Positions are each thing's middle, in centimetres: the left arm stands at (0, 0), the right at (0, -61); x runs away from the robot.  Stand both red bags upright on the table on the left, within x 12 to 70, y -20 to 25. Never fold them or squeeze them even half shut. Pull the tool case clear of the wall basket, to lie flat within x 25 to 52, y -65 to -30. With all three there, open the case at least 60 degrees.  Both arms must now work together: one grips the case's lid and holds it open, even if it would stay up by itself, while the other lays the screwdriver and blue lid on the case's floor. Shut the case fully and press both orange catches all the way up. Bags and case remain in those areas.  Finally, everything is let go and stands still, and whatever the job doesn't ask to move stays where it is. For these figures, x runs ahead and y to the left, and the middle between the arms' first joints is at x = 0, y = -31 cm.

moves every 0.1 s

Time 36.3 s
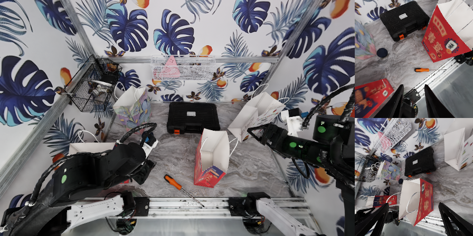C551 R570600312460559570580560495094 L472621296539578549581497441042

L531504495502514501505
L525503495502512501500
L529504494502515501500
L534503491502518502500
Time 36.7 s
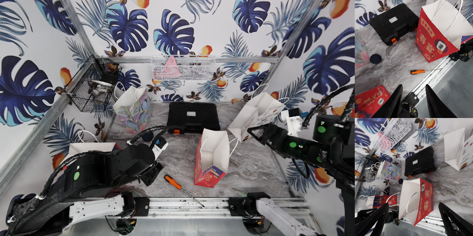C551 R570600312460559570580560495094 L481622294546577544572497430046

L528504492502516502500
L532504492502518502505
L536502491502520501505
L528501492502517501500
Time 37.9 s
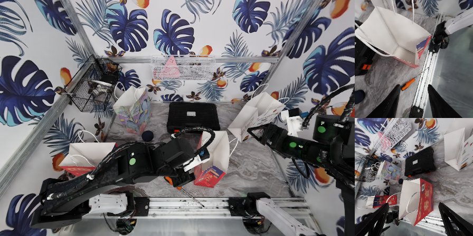C551 R570600312460559570580560495094 L512624288559579515527499404054

L532496494501518501500
L533499495501518501506
L528499495501518502506
L529497496500518502500
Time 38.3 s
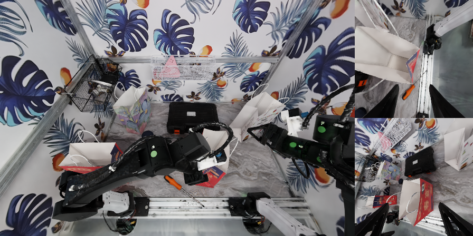C551 R570600312460559570580560495094 L524624287560579505509500400060

L519500497500513502500
L512504496500511504500
L508503495499510504500
L510502496499510504500
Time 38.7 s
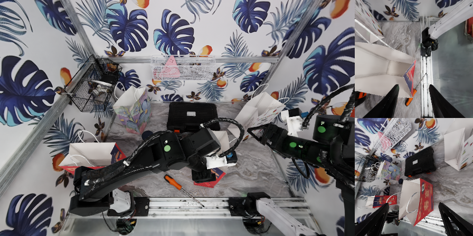C551 R570600312460559570580560495094 L531623287561580499499500400060

L509504496499509504500
L506506496499508505500
L504505496499507504500
L504504497499506504500
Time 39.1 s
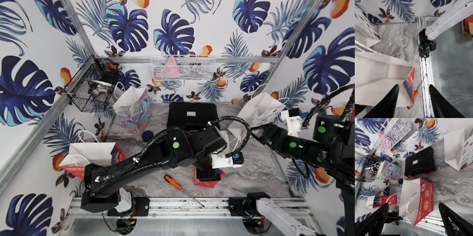C551 R570600312460559570580560495094 L534623287560580495492500400060

L504505497499506504500
L503505497499505504500
L500506497499504504500
L497505497499503504500
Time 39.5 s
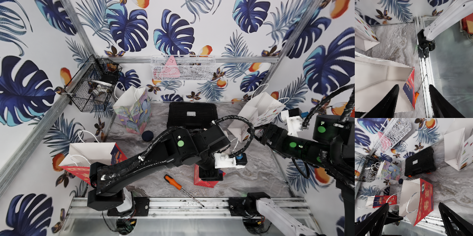C551 R570600312460559570580560495094 L536623287559581493488500401060

L497504497499502503500
L497504498499501503500
L497504498498501503500
L497504498499501503500
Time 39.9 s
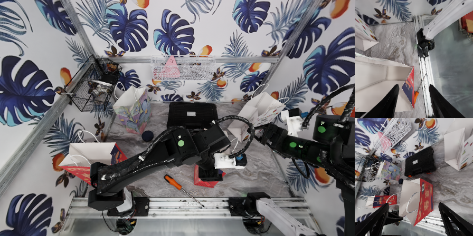C551 R570600312460559570580560495094 L536624286558581492487500401060

L498503499
L498502500
hold
hold
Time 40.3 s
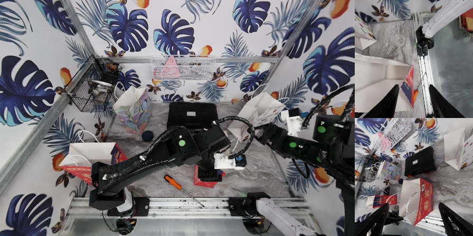C551 R570600312460559570580560495094 L535624286556582491486499401060

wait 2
L501509509500498500500
L502516516500497500500
L502518517500497500500
L504519512
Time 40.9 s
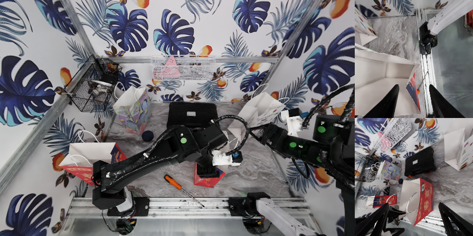C551 R570600312460559570580560495094 L535629290554584492490498401060

L506516505501500497500
L506516503501500497500
L504507502501500496500
L503500502502500495500
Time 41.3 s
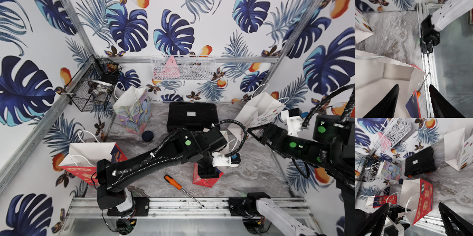C551 R570600312460559570580560495094 L536636291553585492490497401060

L502499501502500495500
L501501500502500495500
L501502499501500496500
L501501499501500496500
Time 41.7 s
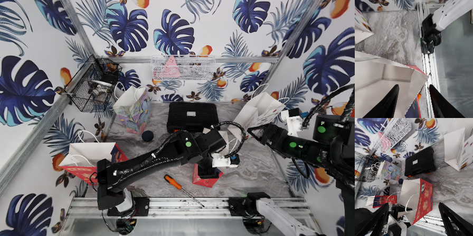C551 R570600312460559570580560495094 L537639292553584492490497401060

L501501499502500496500
L500499499502500496500
L500496499502500496500
L500493499502500496460
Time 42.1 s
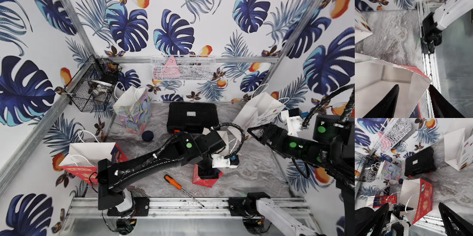C551 R570600312460559570580560495094 L537641292554584492490497401060

L499493499502500496460
L498493498501500496460
L498494498501500497478
L499494498501500497480
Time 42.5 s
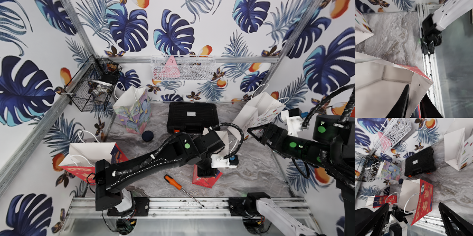C551 R570600312460559570580560495094 L537639292555583492490498401021

L501495499501500498480
L501498499500500499480
hold
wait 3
L498484501500499500490
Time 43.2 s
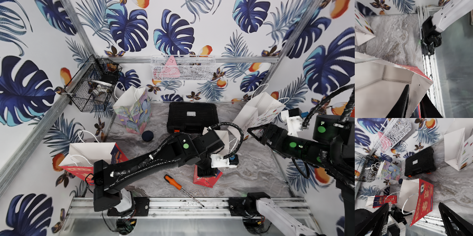C551 R570600312460559570580560495094 L537638292556582493489499401021

L497469501
L481460507500491500490
L465466511499485502490
L450484515497480506490
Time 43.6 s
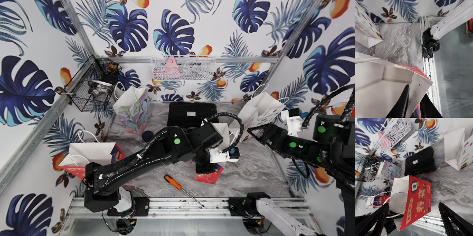C551 R570600312460559570580560495094 L533626293561580497496500400021

L446487517498478506490
L450489516499479505490
L452495516498479505490
L453500519498478506490
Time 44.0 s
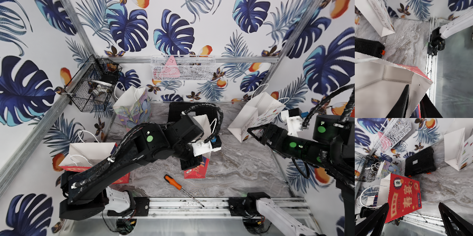C551 R570600312460559570580560495094 L518619298561579509515499401021

L458503519498479506490
L458503519498478505490
L457504521498477505490
L463505518499480505490
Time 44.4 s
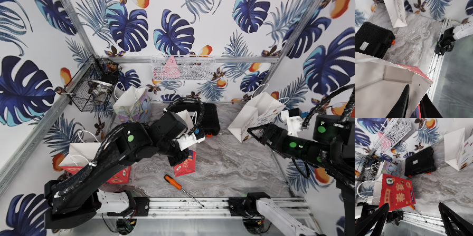C551 R570600312460559570580560495094 L506618303557580520535498406021

L463506520499479505490
L461508521499477505490
L467509519498480504490
L464509520499479504490
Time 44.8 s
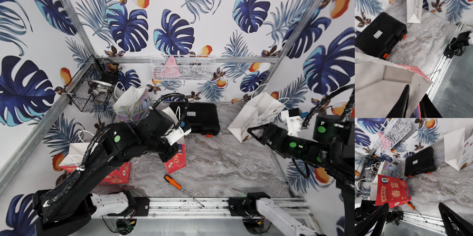C551 R570600312460559570580560495094 L497618308552580529551498414021

L463509522499478504490
L469509518499481504490
L467509520499480504490
L465511522498478503490
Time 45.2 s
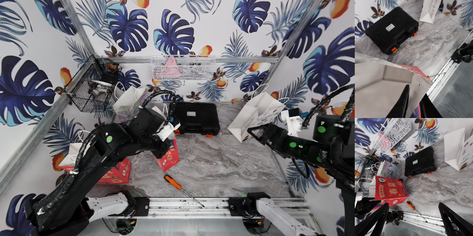C551 R570600312460559570580560495094 L487619314545581539568498426021

L470510519498481503490
L468510520499480503490
L467510521500479503490
L470509520500481503490
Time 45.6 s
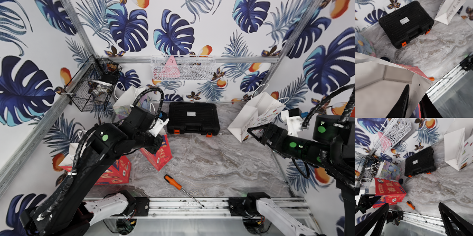C551 R570600312460559570580560495094 L477622319536582545581497441021

L468508522501480502490
L466507524501480502490
L467507522501481502490
L465507522501481502490
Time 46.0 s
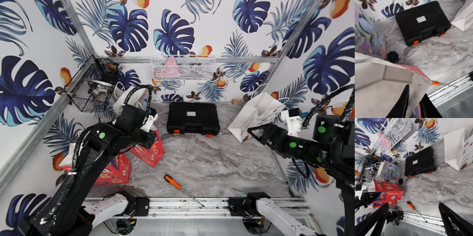C551 R570600312460559570580560495094 L468624325526582551590497457020

L464507522501481502490
L464507522500481502490
L462507522500482502490
L460508522500482502490
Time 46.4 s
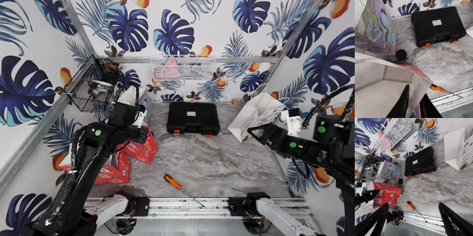C551 R570600312460559570580560495094 L456626331517582555597497475020

L459511523500482502490
L460511522499484502490
L459511523499486502490
L459510523499487502490
